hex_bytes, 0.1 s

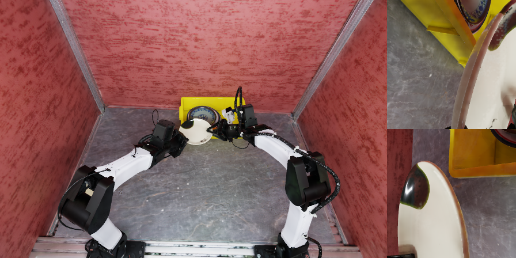R 105 706 563, -78 52 35, 58 81 8, 23. L -5 716 517, 54 57 61, 37 -82 44, 6. Camera 883, 3 78 63, 100 -4 0

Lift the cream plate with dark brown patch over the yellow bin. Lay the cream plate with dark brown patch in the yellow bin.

7FE8047F97F97F980FFFF800800800803804811FFF
